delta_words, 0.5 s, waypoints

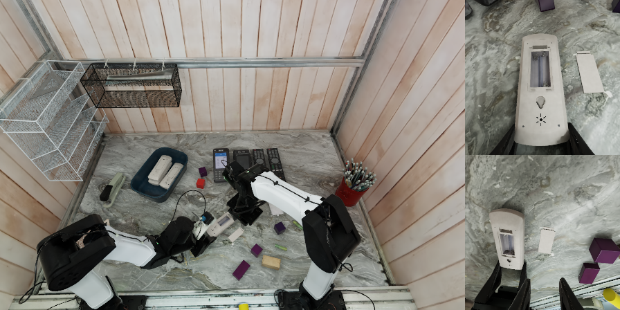R 18 797 375, -17 98 -7, 74 8 -66, 30. L -92 878 365, 60 63 49, 63 0 -78, 49. Camera 891, -1 77 64, 100 1 0

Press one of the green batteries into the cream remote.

R right 72 up 6 near 32 tipaway 2 ccw 19 tipright 5 close 1 L left 1 away 1 tipaway 0 close 7
